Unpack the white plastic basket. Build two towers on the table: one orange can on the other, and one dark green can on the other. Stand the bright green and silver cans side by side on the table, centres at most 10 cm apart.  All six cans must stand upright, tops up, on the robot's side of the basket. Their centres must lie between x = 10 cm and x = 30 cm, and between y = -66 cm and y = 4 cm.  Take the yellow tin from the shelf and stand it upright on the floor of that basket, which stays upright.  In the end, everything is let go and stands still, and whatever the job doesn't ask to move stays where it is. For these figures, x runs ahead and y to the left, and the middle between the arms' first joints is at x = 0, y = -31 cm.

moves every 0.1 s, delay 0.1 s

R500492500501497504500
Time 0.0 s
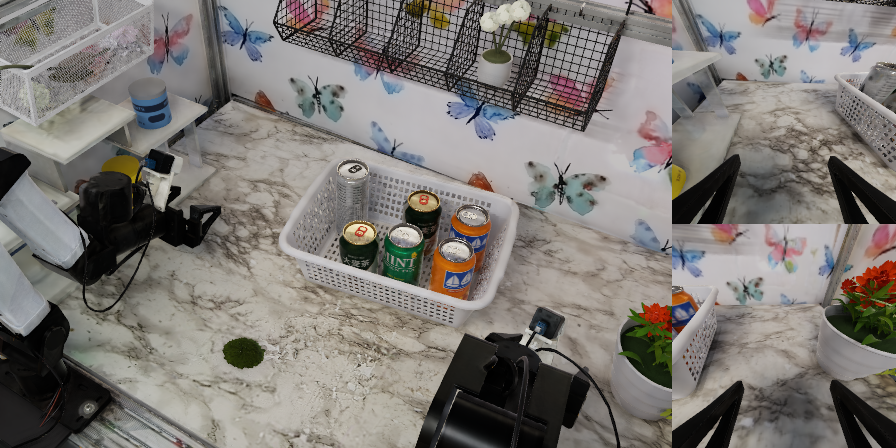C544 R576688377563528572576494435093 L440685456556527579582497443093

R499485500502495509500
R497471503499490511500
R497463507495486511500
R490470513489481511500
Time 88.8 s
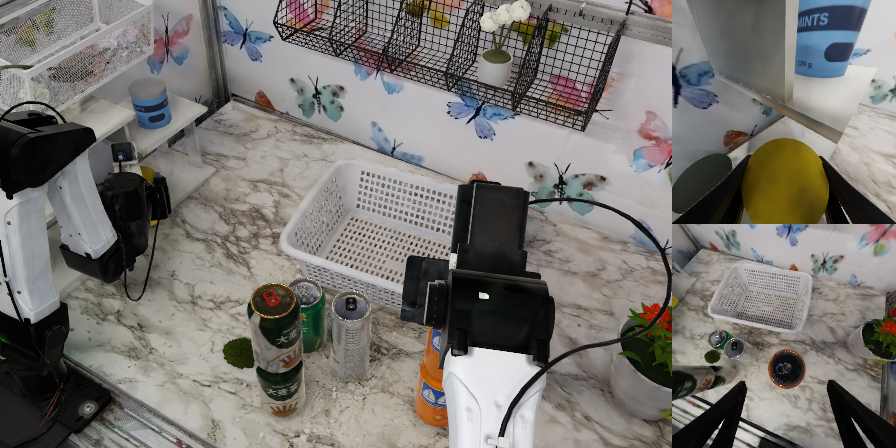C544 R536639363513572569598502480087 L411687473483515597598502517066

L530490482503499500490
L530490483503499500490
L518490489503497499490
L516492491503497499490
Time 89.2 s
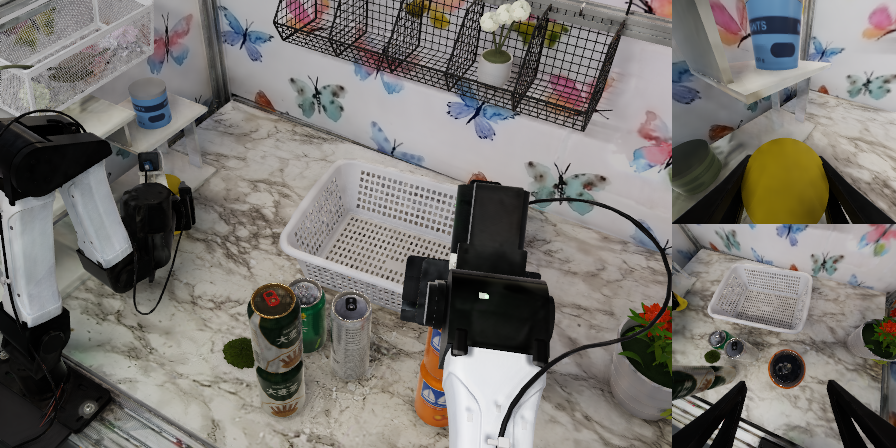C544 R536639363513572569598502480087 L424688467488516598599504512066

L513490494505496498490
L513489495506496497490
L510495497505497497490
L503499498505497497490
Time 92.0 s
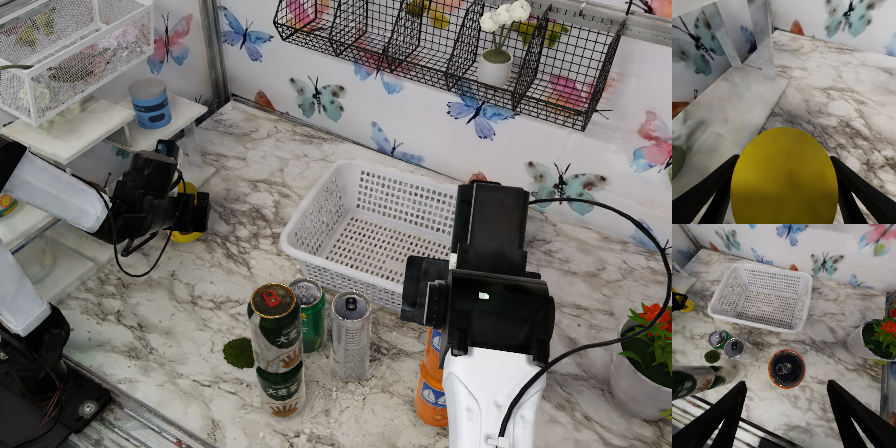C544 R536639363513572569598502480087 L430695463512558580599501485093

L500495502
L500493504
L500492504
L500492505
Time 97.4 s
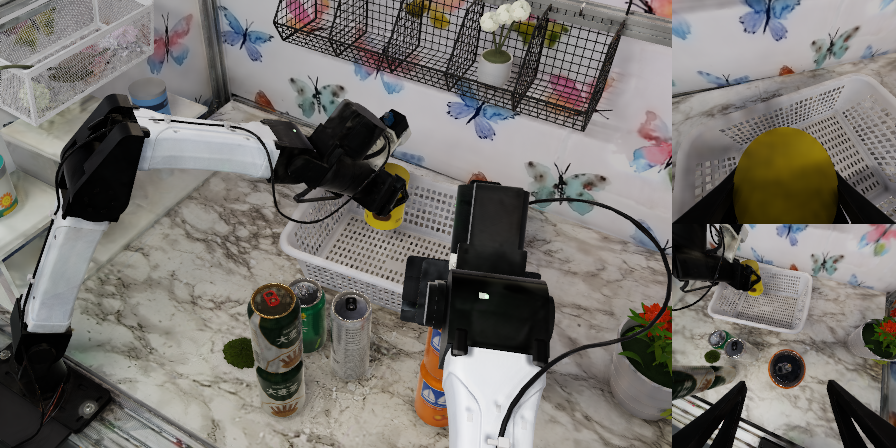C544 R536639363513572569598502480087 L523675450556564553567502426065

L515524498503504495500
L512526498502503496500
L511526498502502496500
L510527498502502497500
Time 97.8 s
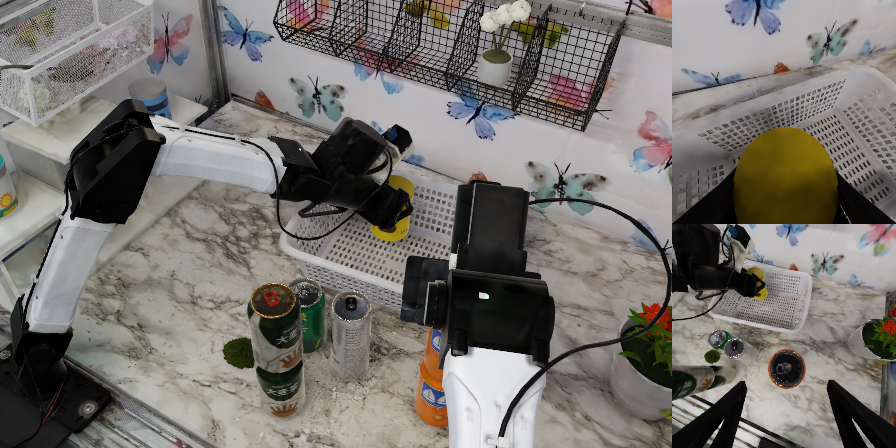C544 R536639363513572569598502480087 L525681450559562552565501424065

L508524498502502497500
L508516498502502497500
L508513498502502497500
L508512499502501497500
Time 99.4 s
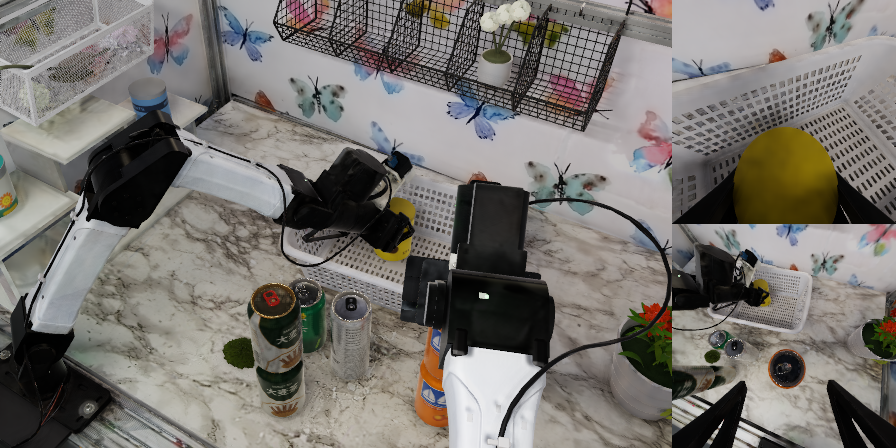C544 R536639363513572569598502480087 L527693450561560551564501423065

hold
hold
hold
hold
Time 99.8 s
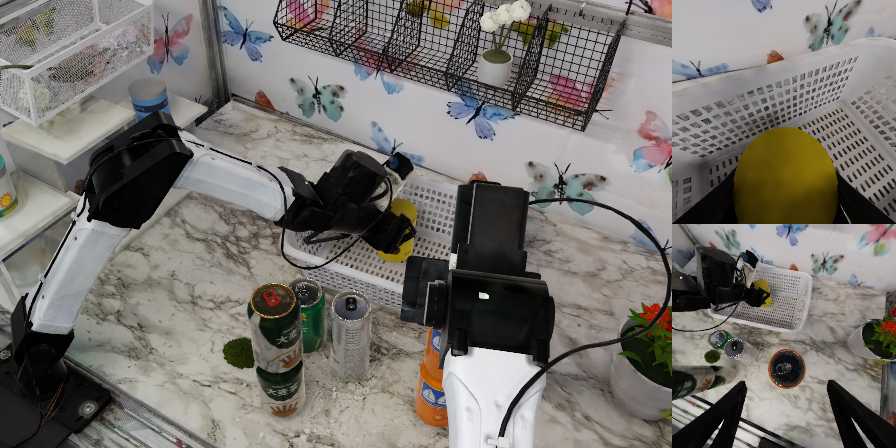C544 R536639363513572569598502480087 L528693450562560551563500423065

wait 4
L499501500500500501523
L499501500500500501523
L499502500500500501515
L499502500
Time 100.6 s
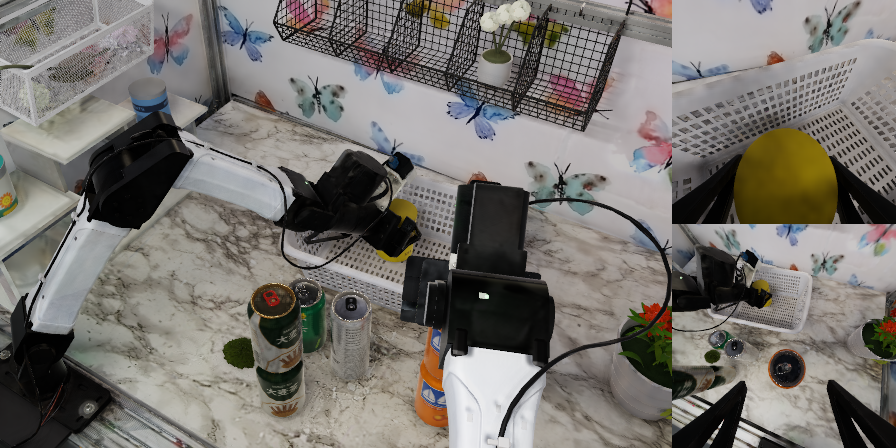C544 R536639363513572569598502480087 L528693450562559551563500423088

L498502500
L498502500
L496494498
L494486496
L490470493
L487453491
L486438489
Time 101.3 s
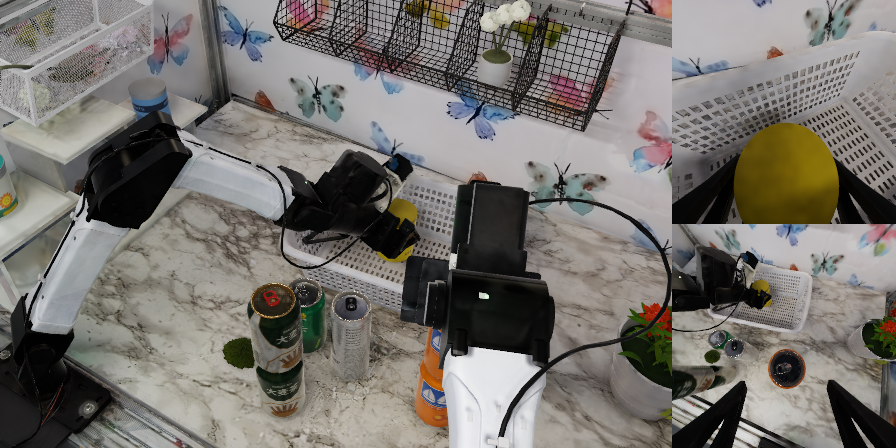C544 R536639363513572569598502480087 L526692449561561551563501423088

L485433489
L487445491
L489458494
L493472497
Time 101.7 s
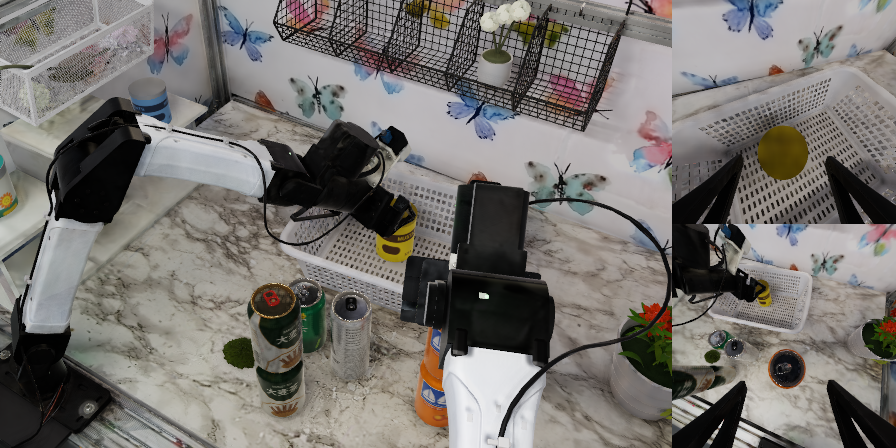C544 R536639363513572569598502480087 L523676445562560550563501422088

L494480499
L496481500
L498479500
L499477501502499497500
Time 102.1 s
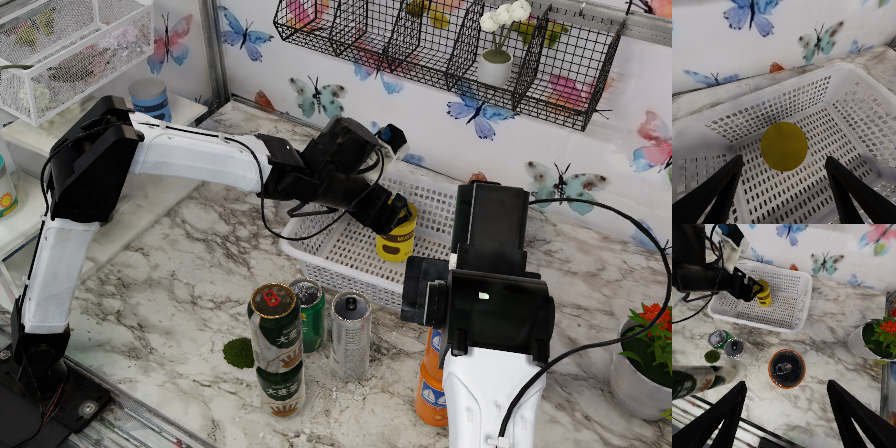C544 R536639363513572569598502480087 L522677445560562550563502422088

L499477501502499497500
L500477501502499496500
L500481501501499497500
L500490501
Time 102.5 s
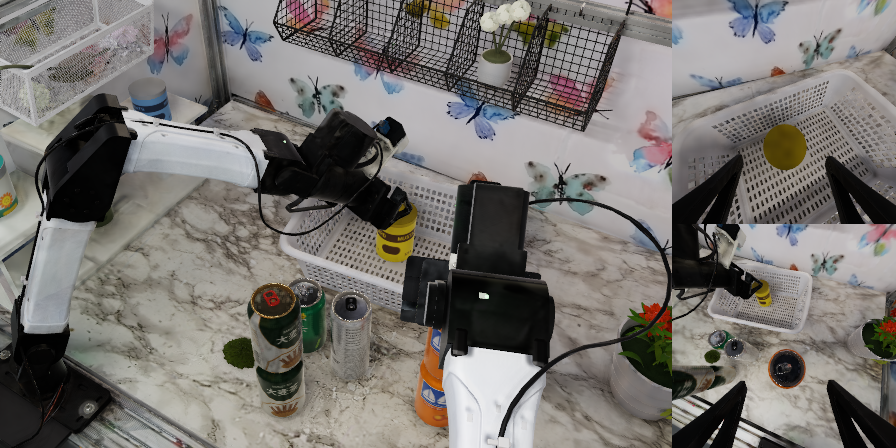C544 R536639363513572569598502480087 L522671445562560551563501423088

hold
L499507499
L499507499
L500506500
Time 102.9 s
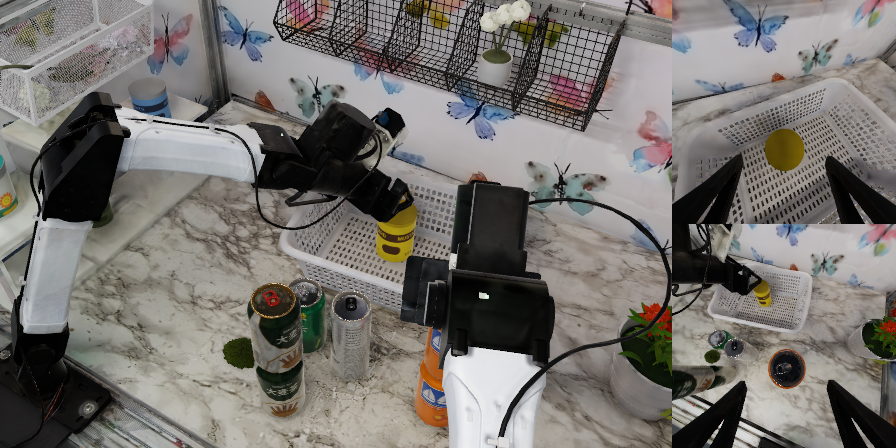C544 R536639363513572569598502480087 L522669445562559552564501423088

L500506500
L500506500
L500505500
L500505500
L500505500
L500505500
L500505500
L500505500
L500505500
L500505500
L500505500
L500504500
L500504500
L500504500
L500502500
hold
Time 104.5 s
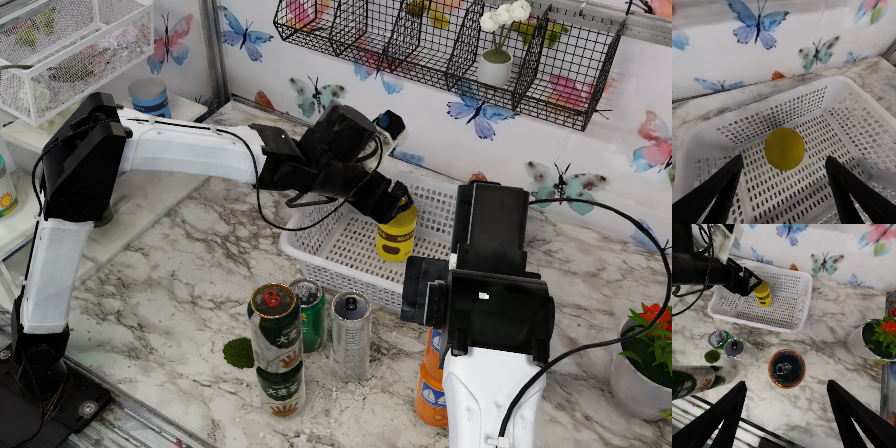C544 R536639363513572569598502480087 L522670445561560551564501423088

done
